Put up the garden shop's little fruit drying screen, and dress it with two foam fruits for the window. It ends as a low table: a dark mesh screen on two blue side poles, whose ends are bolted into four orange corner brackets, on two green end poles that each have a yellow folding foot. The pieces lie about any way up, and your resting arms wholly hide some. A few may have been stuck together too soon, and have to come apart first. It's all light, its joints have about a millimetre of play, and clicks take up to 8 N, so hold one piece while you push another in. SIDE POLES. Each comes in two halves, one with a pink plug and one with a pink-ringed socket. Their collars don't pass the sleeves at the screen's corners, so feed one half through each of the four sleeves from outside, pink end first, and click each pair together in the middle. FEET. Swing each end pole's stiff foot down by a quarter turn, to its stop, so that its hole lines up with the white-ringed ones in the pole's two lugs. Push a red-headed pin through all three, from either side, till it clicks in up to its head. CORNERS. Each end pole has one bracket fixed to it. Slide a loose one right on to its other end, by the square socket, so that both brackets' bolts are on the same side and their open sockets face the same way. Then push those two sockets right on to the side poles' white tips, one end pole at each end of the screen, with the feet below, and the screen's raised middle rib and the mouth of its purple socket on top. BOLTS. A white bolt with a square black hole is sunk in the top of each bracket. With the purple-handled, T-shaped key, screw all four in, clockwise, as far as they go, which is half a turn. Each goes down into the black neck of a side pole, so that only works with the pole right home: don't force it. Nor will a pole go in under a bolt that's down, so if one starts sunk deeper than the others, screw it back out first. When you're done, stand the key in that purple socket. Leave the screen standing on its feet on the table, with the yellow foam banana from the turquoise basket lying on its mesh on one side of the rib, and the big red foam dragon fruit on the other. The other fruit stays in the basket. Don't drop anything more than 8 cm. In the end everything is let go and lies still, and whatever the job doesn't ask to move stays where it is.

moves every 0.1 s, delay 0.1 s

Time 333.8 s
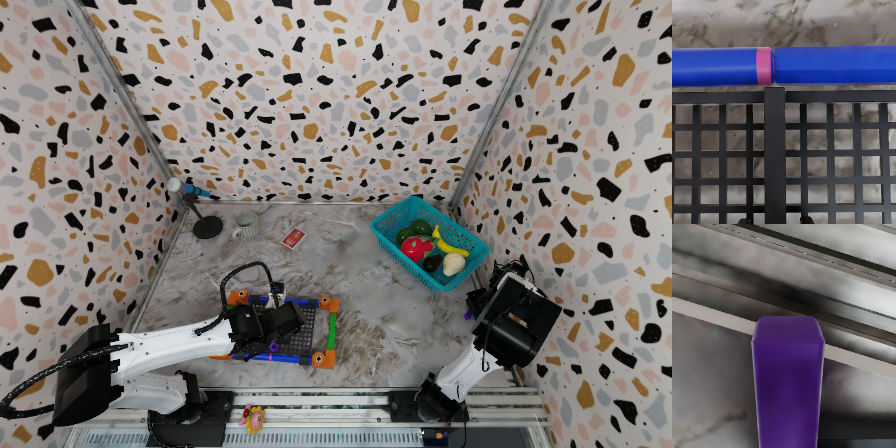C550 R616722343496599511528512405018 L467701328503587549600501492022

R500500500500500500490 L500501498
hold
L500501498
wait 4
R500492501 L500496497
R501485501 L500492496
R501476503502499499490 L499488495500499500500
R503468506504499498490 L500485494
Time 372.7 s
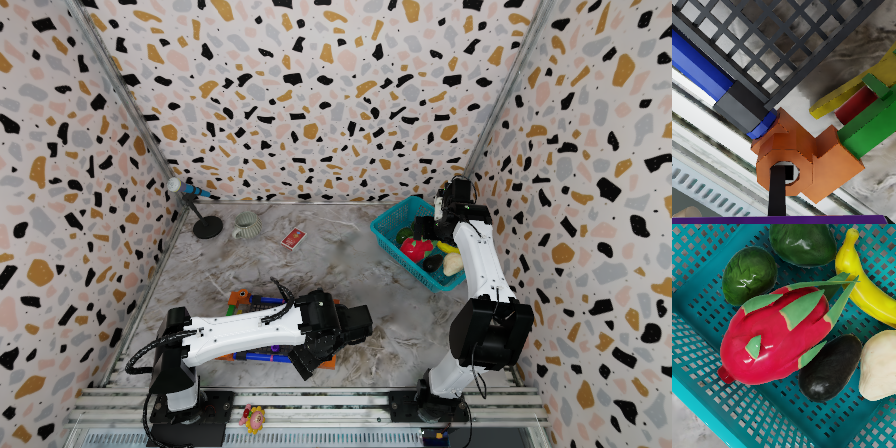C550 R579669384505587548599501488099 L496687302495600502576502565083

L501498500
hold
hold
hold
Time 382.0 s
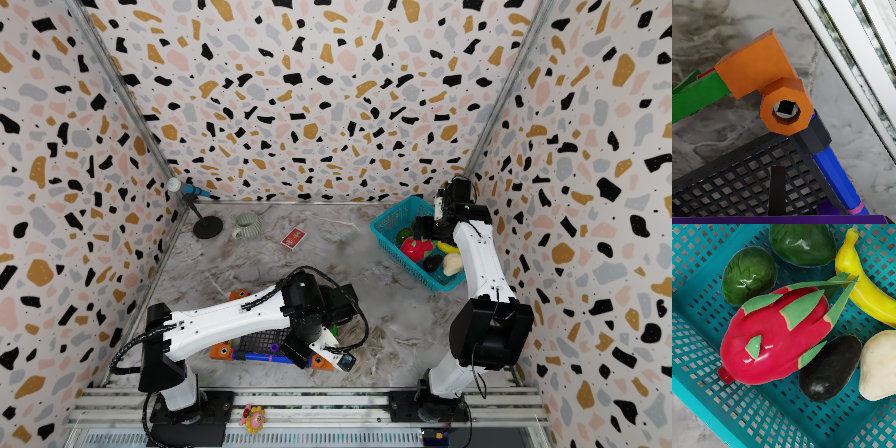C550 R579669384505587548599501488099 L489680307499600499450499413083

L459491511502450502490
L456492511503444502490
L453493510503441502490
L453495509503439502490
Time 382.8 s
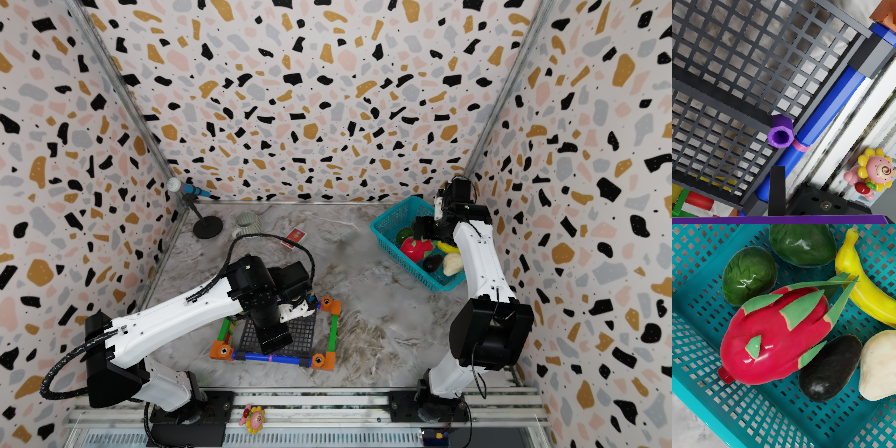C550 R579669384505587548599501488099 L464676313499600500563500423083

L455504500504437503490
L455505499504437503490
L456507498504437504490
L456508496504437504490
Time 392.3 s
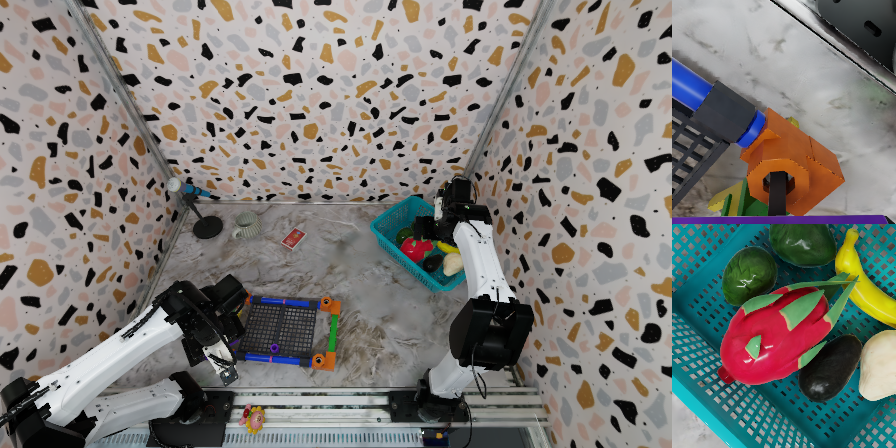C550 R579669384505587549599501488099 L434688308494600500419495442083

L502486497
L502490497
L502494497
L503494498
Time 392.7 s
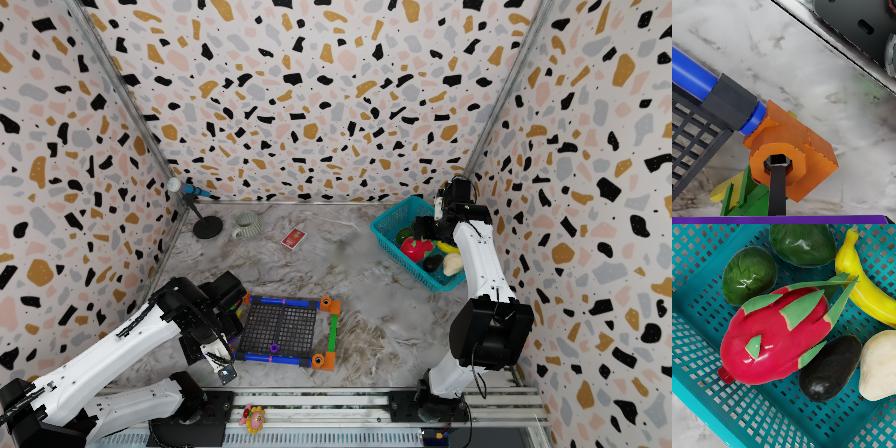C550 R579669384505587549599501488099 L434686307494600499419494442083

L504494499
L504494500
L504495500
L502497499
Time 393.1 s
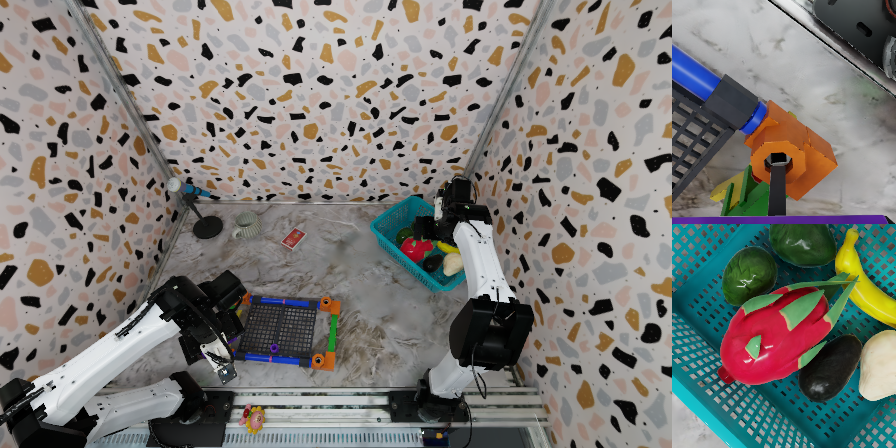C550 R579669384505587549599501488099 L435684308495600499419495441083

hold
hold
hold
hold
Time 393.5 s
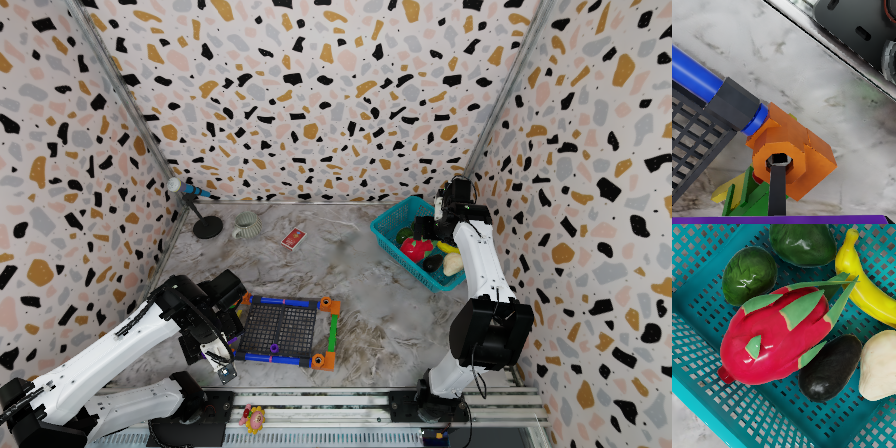C550 R579669384505587549599501488099 L435684307495600498419495441083

hold
L501496502501496500490
L502491504501491500490
L502491505501487500490
L501494506500484500490
L500497505500482500490
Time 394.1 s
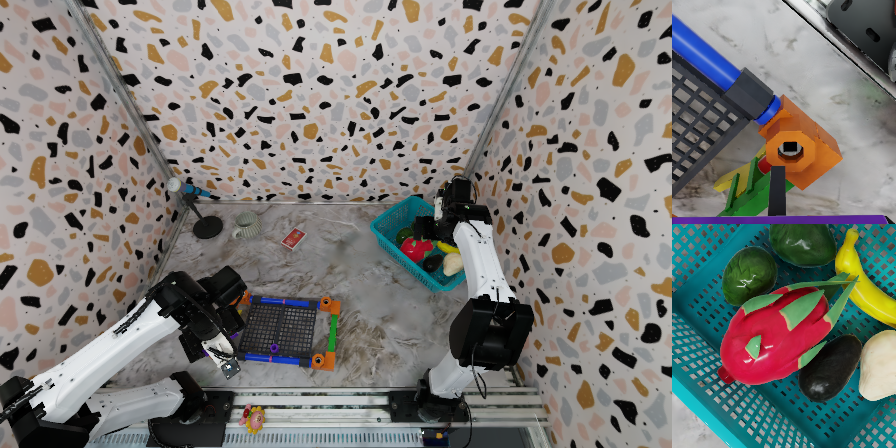C550 R579669384505587549599501488099 L436681309496600499425497434083

L500498506500480500490
L500498508501478500490
L501498508501477500490
L501498509501476500490
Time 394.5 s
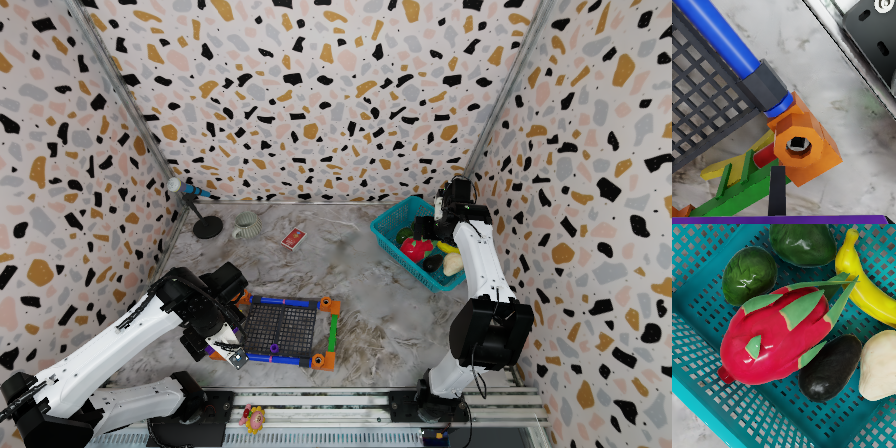C550 R579669384505587549599501488099 L437681310496600499438496422083

L501498510501475500490
L501498512502473500490
L502498512502471500490
L502497514502468500490
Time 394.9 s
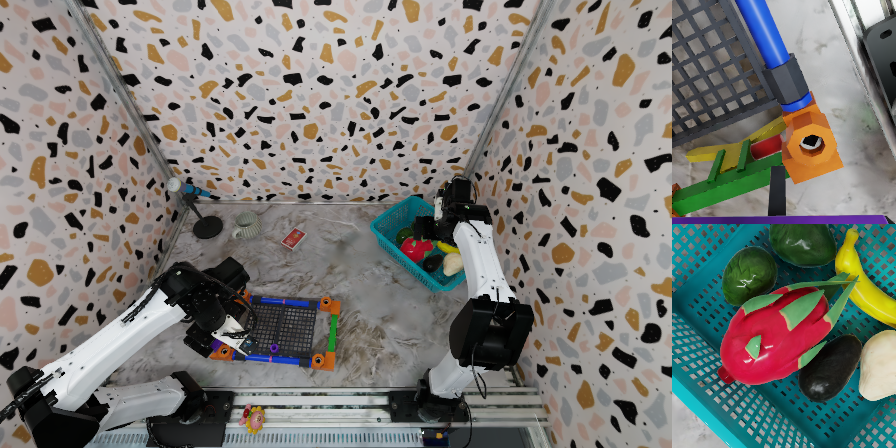C550 R579669384505587549599501488099 L438680313496600498462497408083

L502497515502466500490
L502498517503462499490
L502498518503459499490
L503498521504453499490
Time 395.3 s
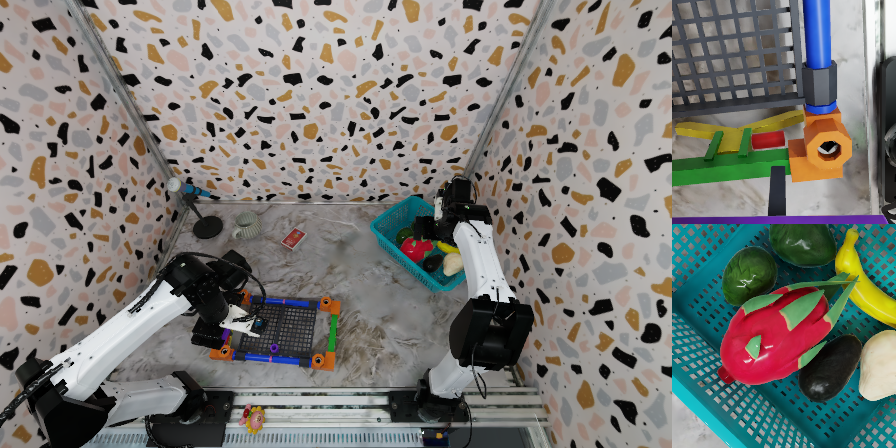C550 R579669384505587549599501488099 L438679317496600498496498400083

L504497525504448499490
L504498528504442499490
L503498530505438499490
L503499530505436499490
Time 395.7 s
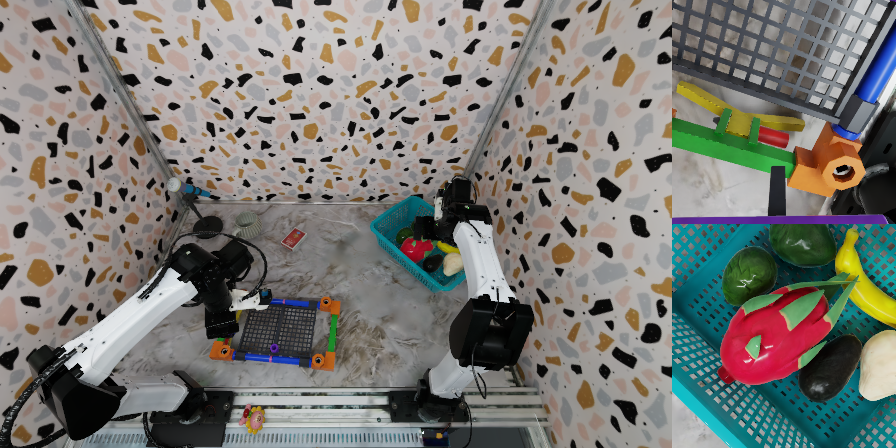C550 R579669384505587549599501488099 L440678323496600498542500409083

L502500530505435499490
L501500531505435499490
L501501532506434499490
L500502533506434499490
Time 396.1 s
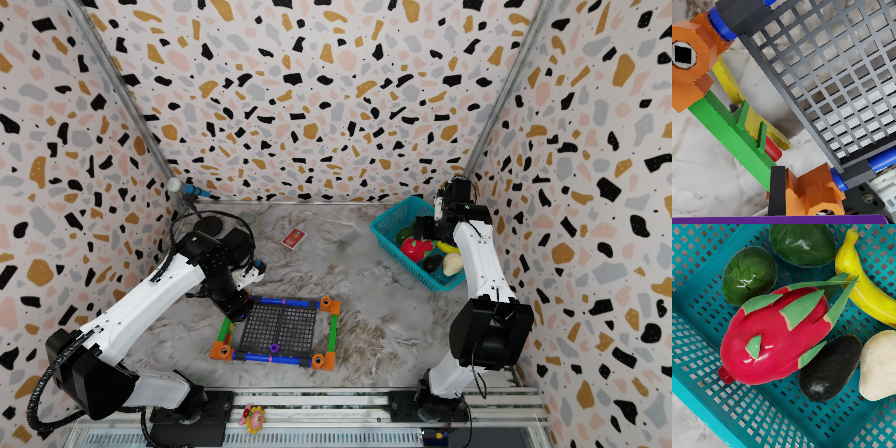C550 R579669384505587549599501488099 L440678331496600498590502457083

L499502533506434499490
L497503533505435499490
L496504533505437499490
L495505530505442499490
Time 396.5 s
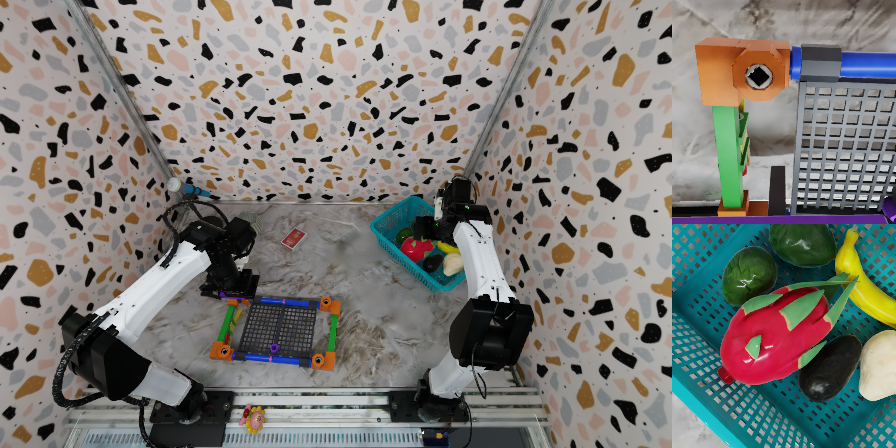C550 R579669384505587549599501488099 L440679339498600499599502510083

L495506528505446500490
L495511523504455500490
L495516521504463500490
L495514516504475500490
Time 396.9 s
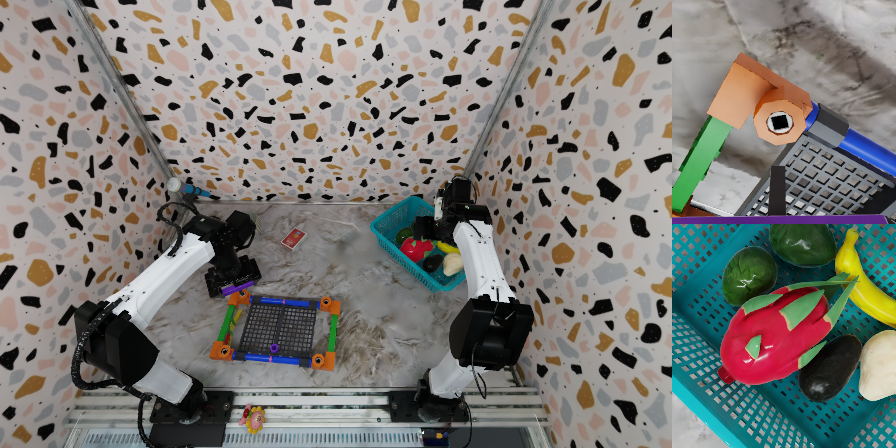C550 R579669384505587549599501488099 L440681346498600501583501556083

L495511510502485501490
L495509506501492502490
L494508504500495502490
L494508503500497502490
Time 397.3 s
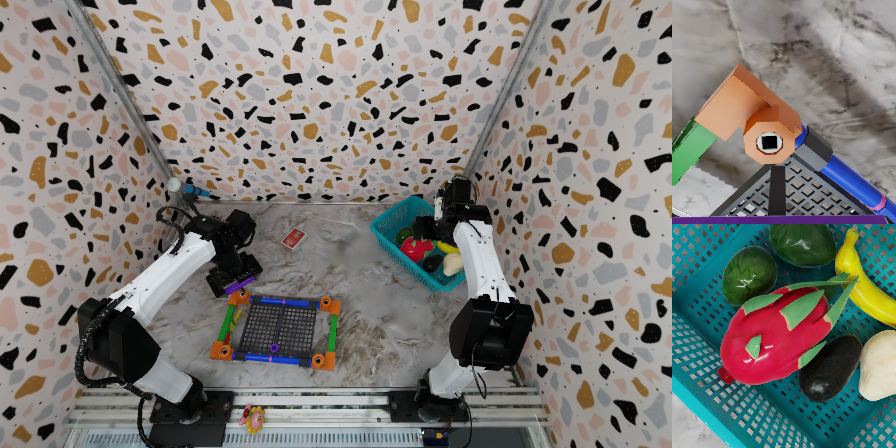C550 R579669384505587549599501488099 L440682347499600502578500562083

L494507503500498502490
L494507502
L495505502
L496503501
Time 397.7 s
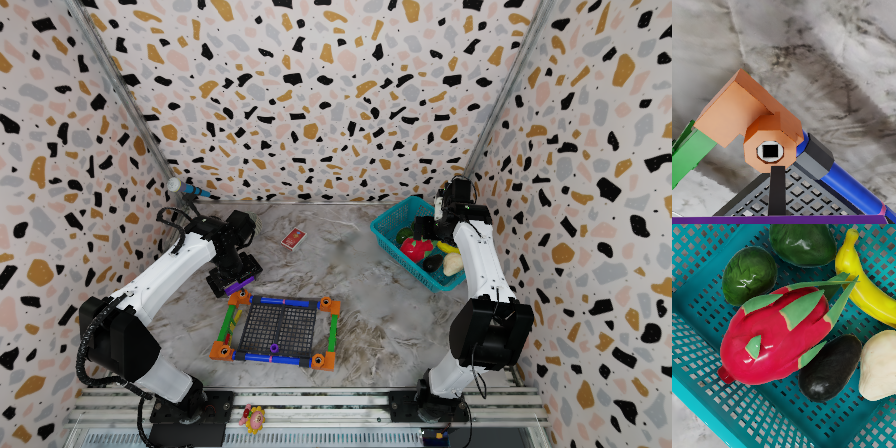C550 R579669384505587549599501488099 L439684347499600502577500564083

L497501501
L498500500
hold
hold
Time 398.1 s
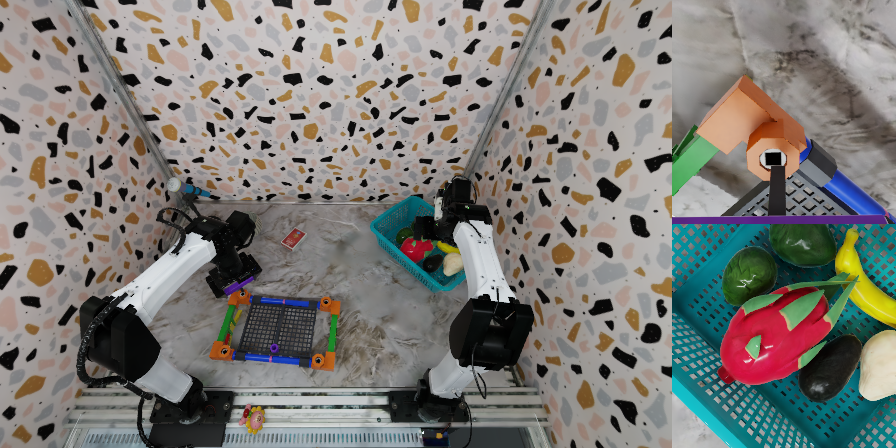C550 R579669384505587549599501488099 L439684348497600502577501564083

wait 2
L499501499
L499503499
L499504499
L500505501
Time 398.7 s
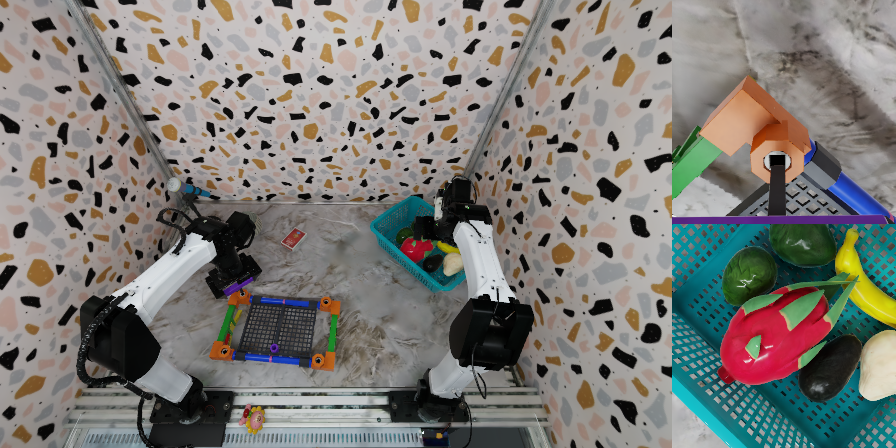C550 R579669384505587549599501488099 L438685347497600501577502564083

L501503502
L501502502
L501501502
hold
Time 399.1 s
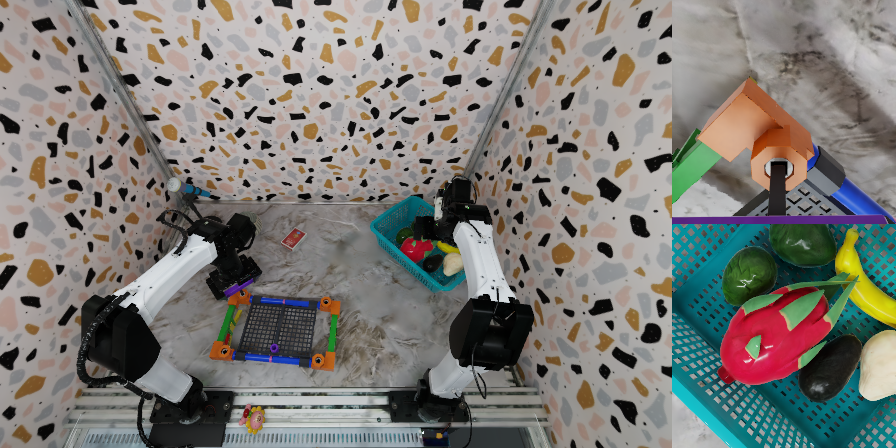C550 R579669384505587549599501488099 L438686347497600501577502564083

hold
L500498501
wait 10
L500499500
L500501499501500501490
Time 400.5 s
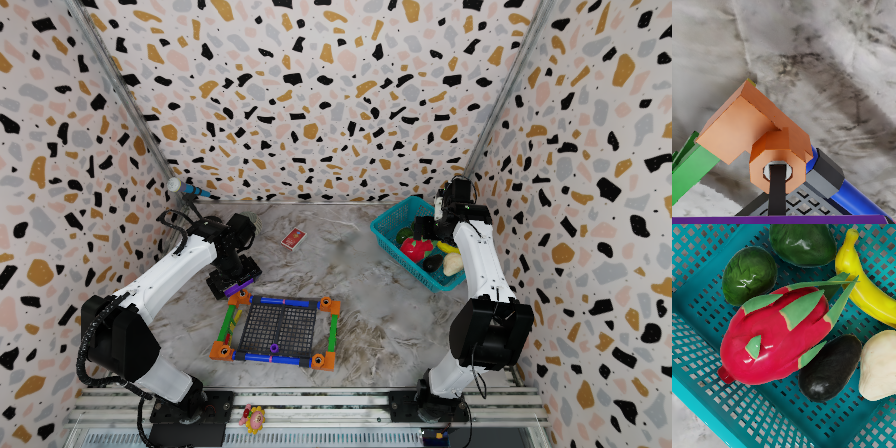C550 R579669384505587549599501488099 L438686347497600502577501564084

L500502500
L500504499
L500504500
L501503499
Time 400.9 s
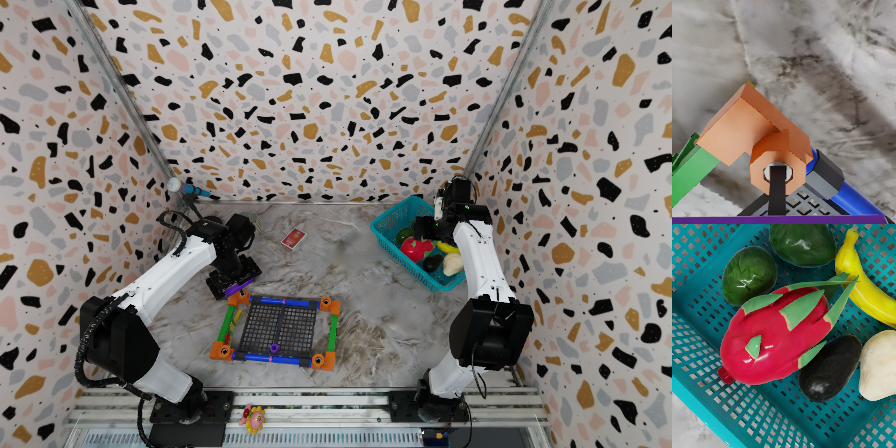C550 R579669384505587549599501488099 L438687347497600502577501564084

hold
hold
hold
hold
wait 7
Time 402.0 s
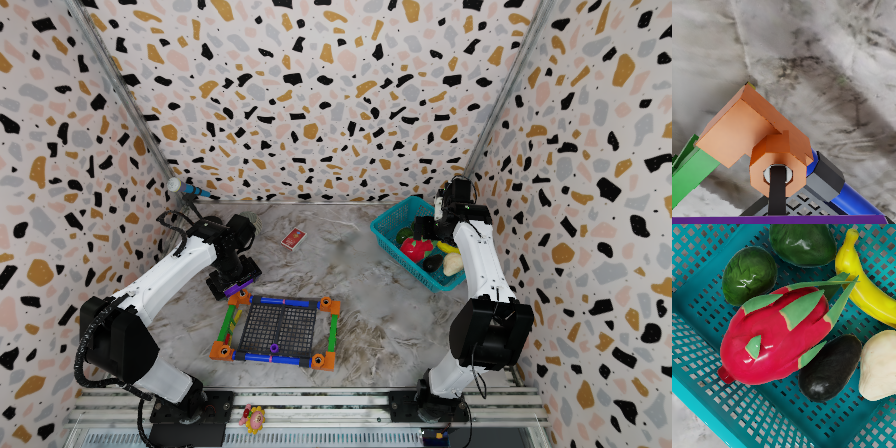C550 R579669384505587549599501488099 L438687347496600503577501564084

hold
hold
L500500500
L500499500
L501499499
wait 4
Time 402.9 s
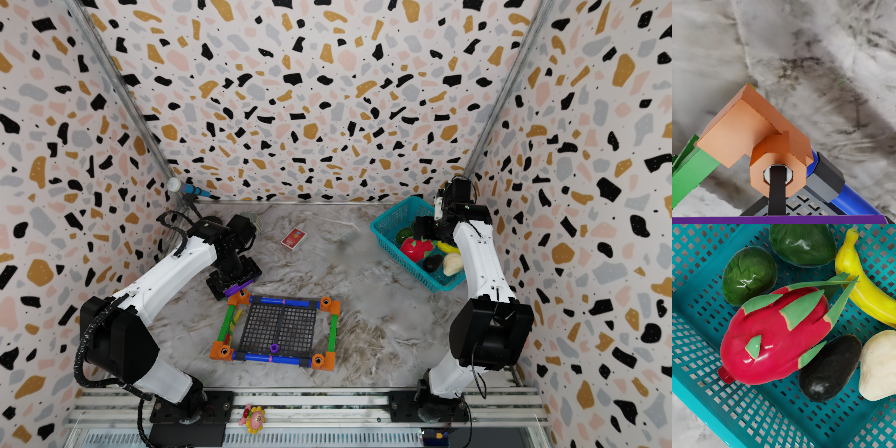C550 R579669384505587549599501488099 L438687347496600503577501564084

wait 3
L501498499
L501497500
L502497500
L502497501
L502497501
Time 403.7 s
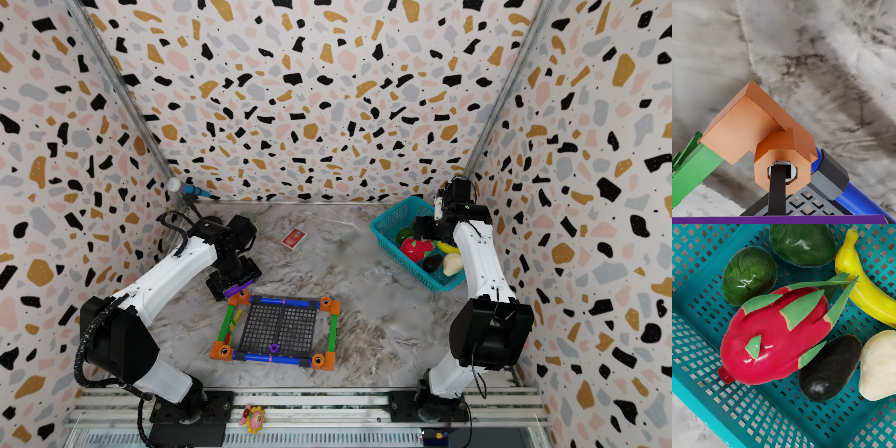C550 R579669384505587549599501488099 L438687346495600502577502564084

L502497502
L502497502
L502497503
L502498503
L502499502
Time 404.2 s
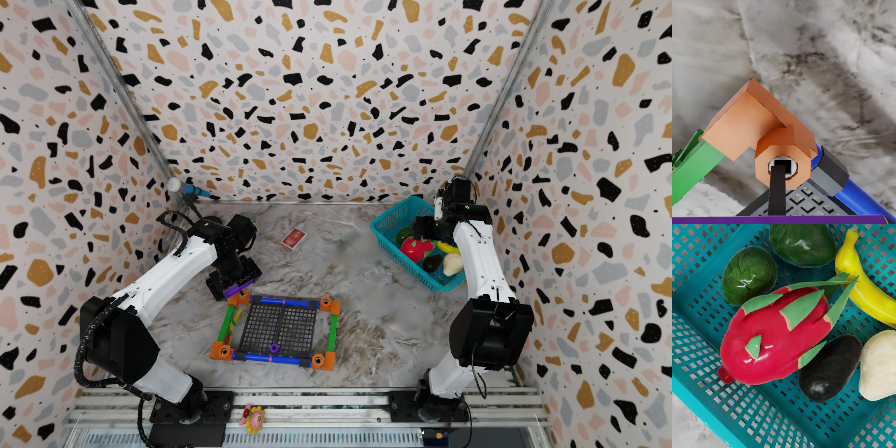C550 R579669384505587549599501488099 L438686347495600502577502564084

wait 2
L501502501
L500503501
L500504501
L500505501
L500505500
L500505499
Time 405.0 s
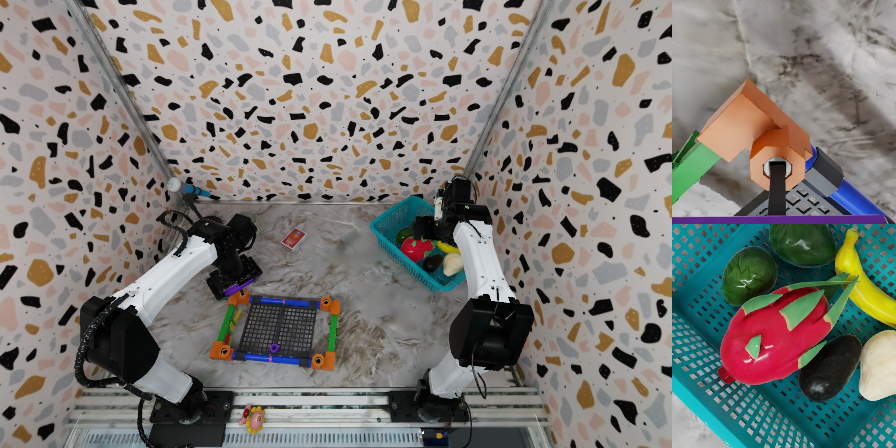C550 R579669384505587549599501488099 L439686347496600503577501564084

L499505499
L499505498
L499505498
L499505498
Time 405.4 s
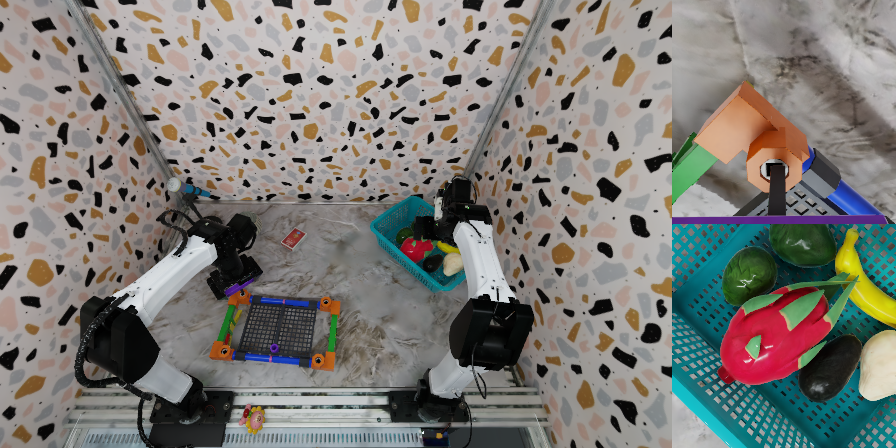C550 R579669384505587549599501488099 L439686347496600503577501564084

L499504498
L500501499
hold
hold
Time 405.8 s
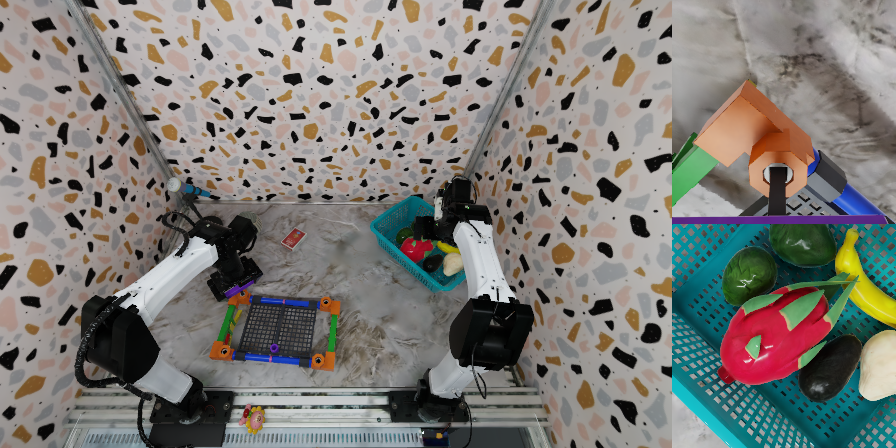C550 R579669384505587549599501488099 L439687347496600502577502564084

hold
L500500501
hold
L499501501
L499503501
L499503501
L500503501
hold
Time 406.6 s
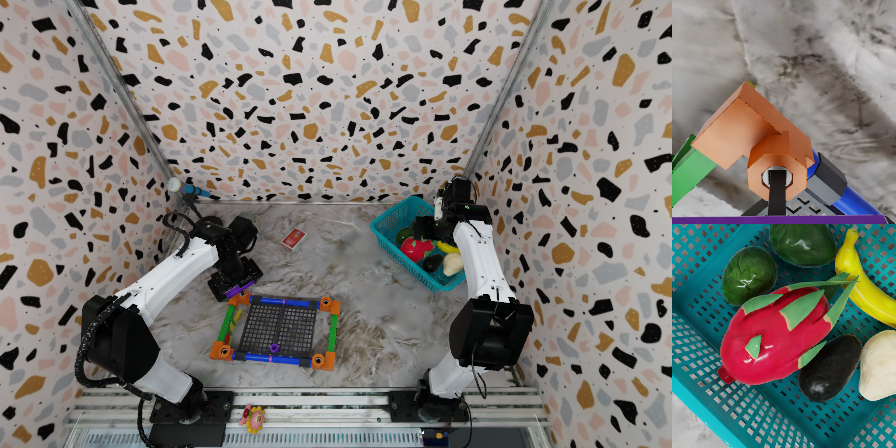C550 R579669384505587549599501488099 L439688347496600502577502564084

hold
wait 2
L500501500500504500490
L499500500500508500490
L500500500500512500490
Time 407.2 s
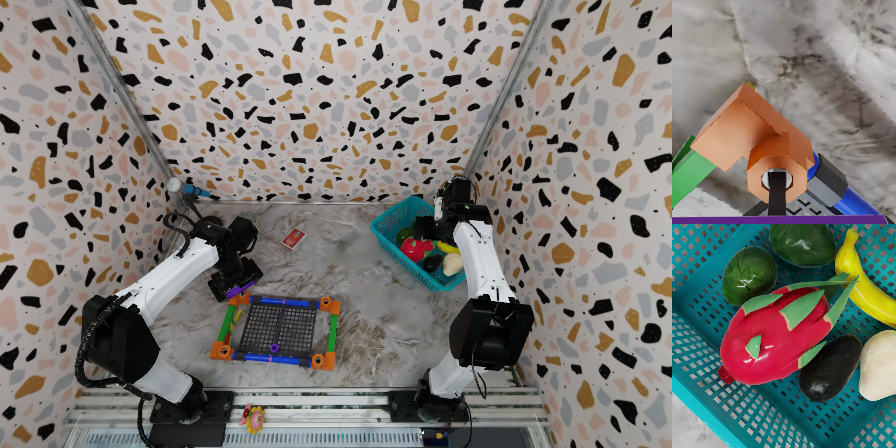C550 R579669384505587549599501488099 L439689347496600502579502561084

L500500501500513500490
L499500501500529500490
L499500500500545500490
L499500500500557500490
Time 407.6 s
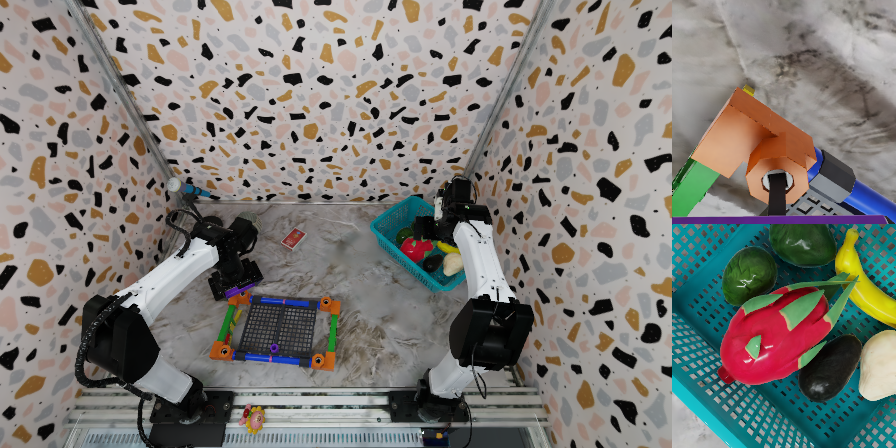C550 R579669384505587549599501488099 L439689347497600502593502537084

L499499501500564501490
L499499501500567501490
L499500501500569501490
L500500502500570500490
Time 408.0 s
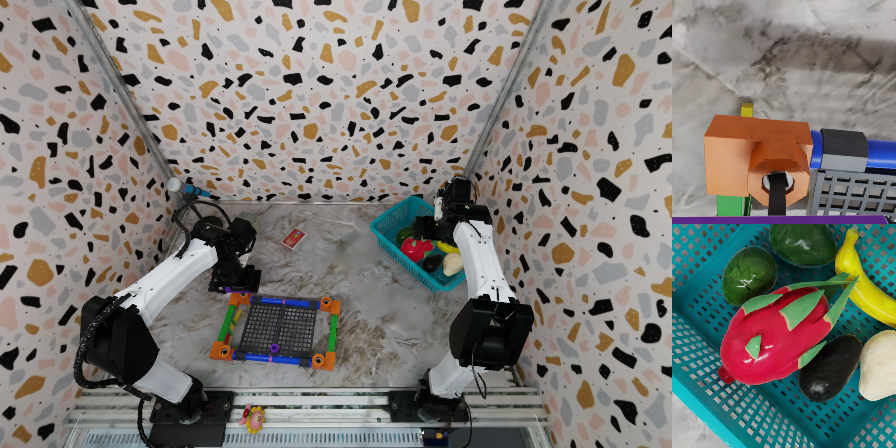C550 R579669384505587549599501488099 L438689347497600502597503476084

L500500502500571500490
L500499502500564500490
L501499502500557500490
L501499501500543499490
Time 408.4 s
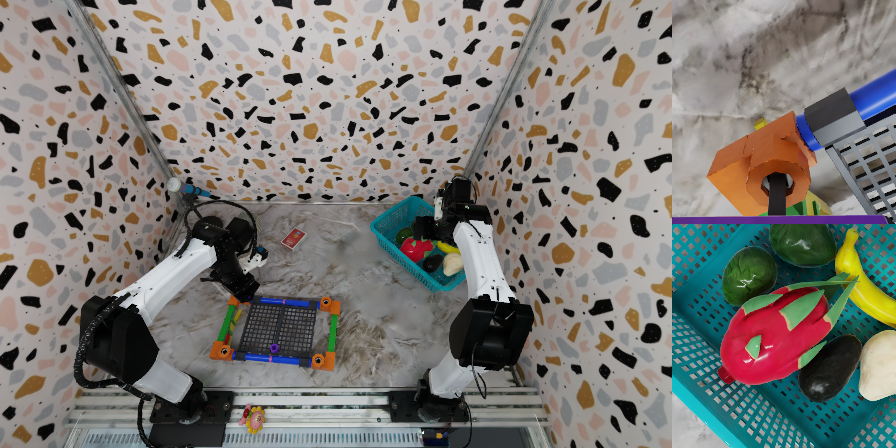C550 R579669384505587549599501488099 L438689347498600502572502431084

L502499501500533499490
L502499501500521498490
L502499501500513498490
L502499501500497498490
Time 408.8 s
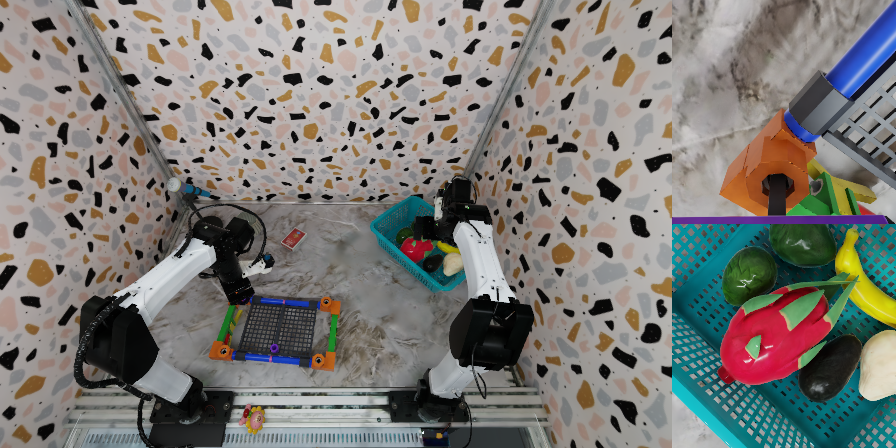C550 R579669384505587549599501488099 L438689347498600501553502415084

L502499501500485498490
L502499501500485498490
L502498501500488498490
L502496501500493498490
